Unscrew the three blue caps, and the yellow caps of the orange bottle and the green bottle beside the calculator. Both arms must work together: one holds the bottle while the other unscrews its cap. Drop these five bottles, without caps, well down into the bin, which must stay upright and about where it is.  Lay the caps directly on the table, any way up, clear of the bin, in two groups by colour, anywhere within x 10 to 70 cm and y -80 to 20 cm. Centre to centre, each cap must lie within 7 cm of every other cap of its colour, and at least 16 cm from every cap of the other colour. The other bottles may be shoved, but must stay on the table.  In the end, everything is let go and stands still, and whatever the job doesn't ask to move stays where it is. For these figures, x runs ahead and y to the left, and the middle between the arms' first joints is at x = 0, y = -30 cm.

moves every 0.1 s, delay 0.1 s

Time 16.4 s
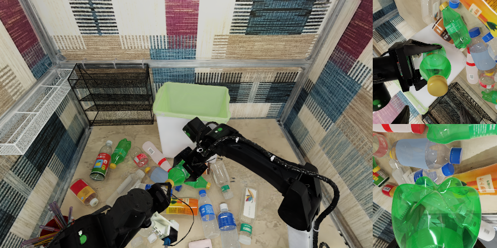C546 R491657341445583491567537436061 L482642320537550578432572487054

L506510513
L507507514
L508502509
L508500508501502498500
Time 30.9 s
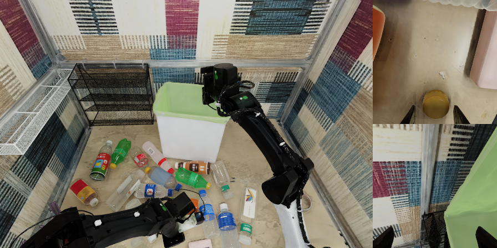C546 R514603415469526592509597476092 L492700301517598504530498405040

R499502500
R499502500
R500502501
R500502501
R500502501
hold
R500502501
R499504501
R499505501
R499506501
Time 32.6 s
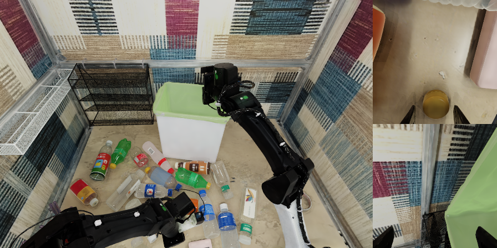C546 R514603415469526592509597476092 L492700301517598504530498405040

R500502501
R500502501
R499499489498498496500 L501494500
R498496476498495492500 L501488500
R499493462497493488500 L501482500
R500480449499491487500 L501479500
R502464447503491489500 L500478499
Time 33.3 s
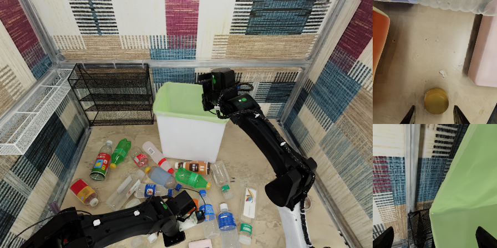C546 R513610408469537587521592468092 L492697302516599503530498405040

R505463447505490490500 L499476499
R508473448503490488500 L498475498501501499500
R508485448501490486500 L498473497
R504488461501492489500 L498479497
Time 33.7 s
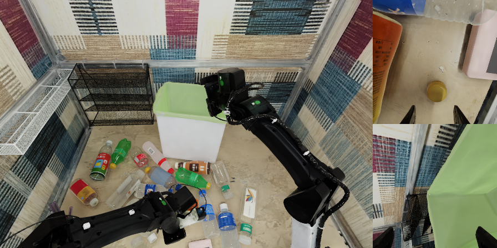C546 R515604393465540585533590472092 L493690302517598504530499404040

R505492460501491489500 L497478497501503498500
R507495458501491488500 L496476496502504498500
R508498453501490487500 L496472497502505496500
R505497452502487485500 L497467498503508494500
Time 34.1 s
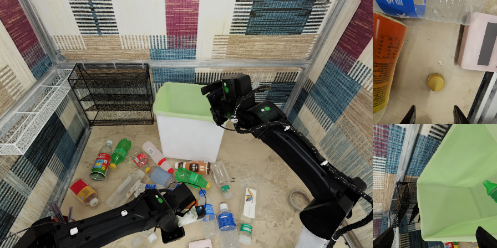C546 R517607382463547580546584472092 L492684301518598505527500404040

R502499454502485483500 L496465498504510492500
R496508464501484481500 L495468498505513491500
R490517472500482479500 L495470498506515490500
R485523480500481478500 L497474500507516490500
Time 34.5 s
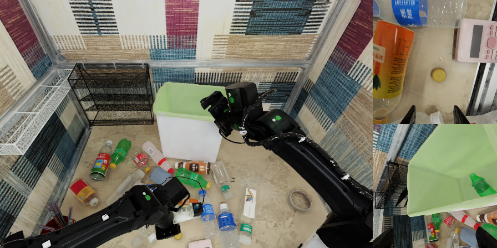C546 R516609371460553575562576481092 L490674302526596508518504402040

R482525484499481478500 L499476501508516490500
R479527486500480478500 L500477503509517490500
R477531488499479478500 L500476503510517490500
R478529487499479478500 L501476503511517490500
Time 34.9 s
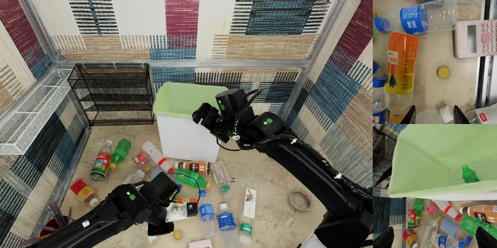C546 R511619367458563566579560493092 L488669304534593512506511401040

R480526486500478479500 L501476502511517489500
R480523485501478481500 L501476502512516490500
R481521485501477482500 L501476503513516490500
R481521484501477482500 L502476502514516490500
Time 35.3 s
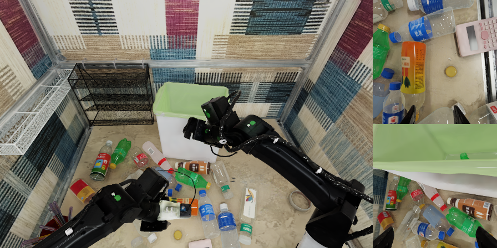C546 R505629363459572556590544509092 L486663306542589517494521403040

R481523484500477482500 L501476502514516490500
R481522482500476482500 L501476502515516491500
R482521482500476483500 L502477502515515491500
R484521481500475484500 L502477501516515492500
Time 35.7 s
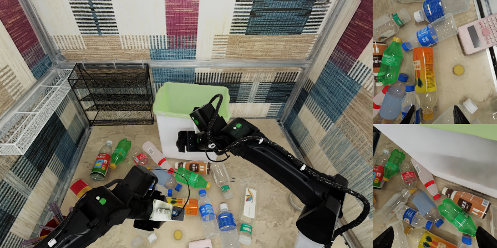C546 R500638358462580546592527529092 L484657307549584522483534408040

R485522480500475484500 L502477501517515492500
R485522479500475485500 L501477501517514492500
R485522479499474485500 L501477501517514493500
R485521478499474486500 L501478500517514494500
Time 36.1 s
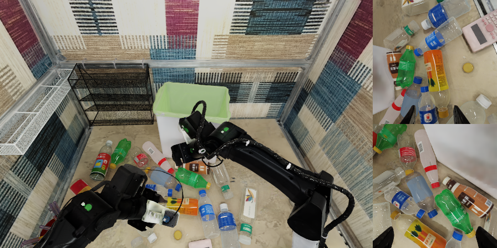C546 R497647353466587536586514549092 L482652308556578529475549416040

R486521478499474486500 L501479500518514494500
R488521477498474487500 L500478499519513494500
R488521476498473487500 L500478499519513494500
R490521476498473488500 L500480498519513495500
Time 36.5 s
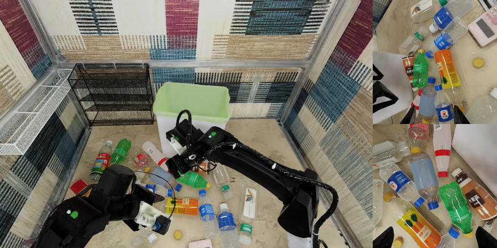C546 R493655347470592526573504568092 L480646308561571536469563429040

R490521475497473488500 L501482498518513496500
R491521474497472488500 L501482497518512497500
R492522473496472488500 L501484497518512498500
R493522472496472489500 L500483496519511498500
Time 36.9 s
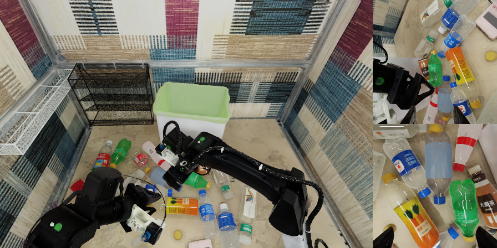C546 R491663341476596517553498585092 L479641308565564542463574444040

R494520472495473490500 L499483496519511498500
R496512479496480493500 L501487497514509498500
R497510481496482494500 L502490497512508498500
R498508482497483495500 L503491497511508498500
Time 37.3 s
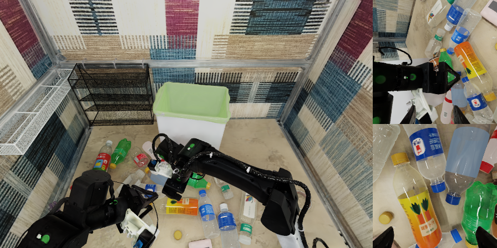C546 R489669335482598509534497594092 L477637308567558546459581457040

R497508482497483495500 L502490497511507498500
R498507484496486495500 L502492497509506498500
R499507485496488496500 L503494497507505498500
R499505487496490496500 L503494497507505497500
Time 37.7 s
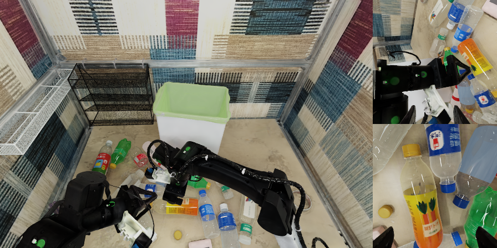C546 R489672332485599506521498598092 L476635307568555548456583466040

R500504486496490497500 L503494498507504497500
R499505485496490496500 L503494498507504497500
R500504487496492497500 L504495498505504498500
R500504488497493497500 L503495498504503498500
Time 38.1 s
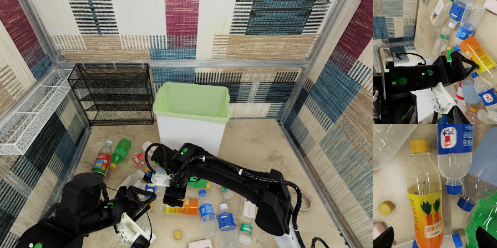C546 R489674330487599503514499599092 L476634307569553549455585471040

R500503489497493497500 L503495498504503498500
R500502490497494498500 L503495498504503497500
R500502490497496498500 L503495498503502497500
R500500492497497498500 L503496498503502497500
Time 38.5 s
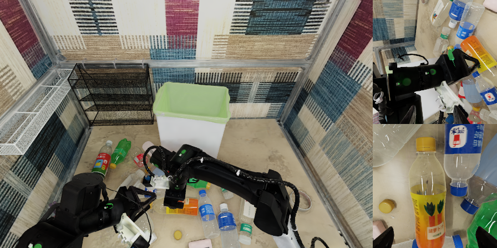C546 R488674330488599503511499599092 L476634307569553549455585472040

R501500492497497498500 L504496498502502497500
R500500492497498499500 L504496499502502497500
R500500492497498499500 L503497499502502497500
R500499493498498499500 L503499499
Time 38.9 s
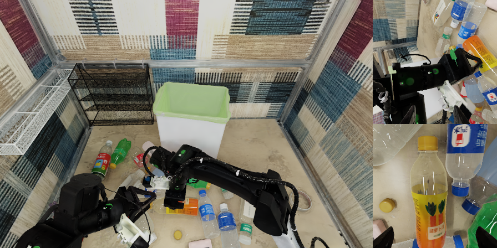C546 R488675329488599501510500600092 L477633307571551549456586474040

R500499496
hold
hold
hold
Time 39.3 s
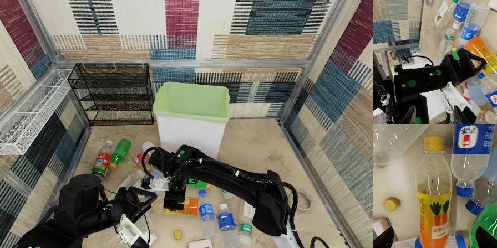C546 R488674328489599500508501600092 L477633307572549549457587476040

hold
hold
R503515499500500501482
R507529497501500501482
R508528496501500500491
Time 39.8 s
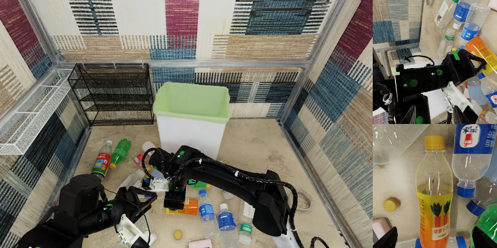C546 R490680326492600498508502600075 L477633307572549549457587475040

R503520501503500503500
R494508507505500508500
R496511506505500507500
R498510505504500506500
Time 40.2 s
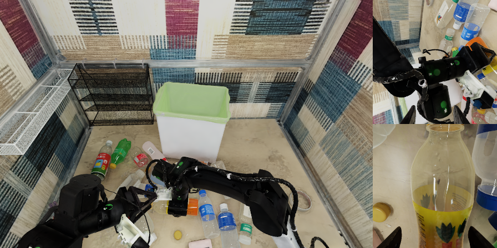C546 R492691325494600497507504600075 L477633307572549549457587475040

R497505506504500506500
R496498507504501506500
R497497506504501505500
R499498504503501504500
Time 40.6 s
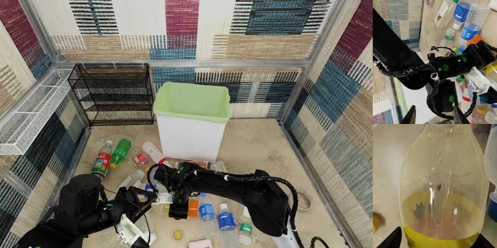C546 R491695325492600498507502600075 L477633307572549549457587475040

R501500503502501503500
R501501504502501503500
R501501504502501503500
R501503503502501503500
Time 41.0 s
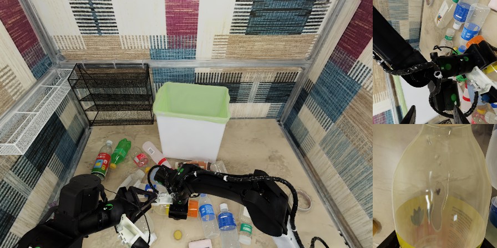C546 R491697325491600499507502600075 L477633307572549549457587475040

R502501502
R501499502
R501496503
R501495503
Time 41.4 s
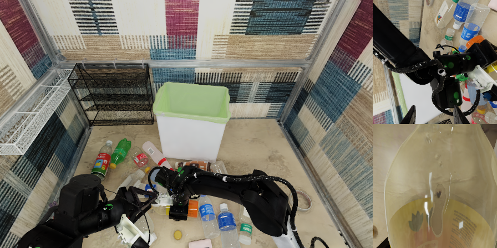C546 R491698325490600499507501600075 L477633307572549549457587475040

R502495502
R502495502
R501494502
R500492502
